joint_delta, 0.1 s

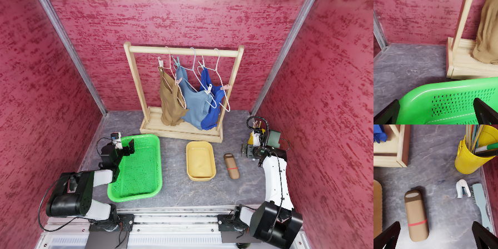R joints -21 69 60 -47 -9 -13, 300 -392 188, 56 -6 -83, -9 -100 1, 96. L joints 3 85 22 47 4 -3, 393 314 123, 96 -2 -27, 0 -100 7, 96. Camera -120 -26 899, 64 -3 -77, 0 -100 3

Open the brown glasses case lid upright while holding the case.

R491524538344516457500
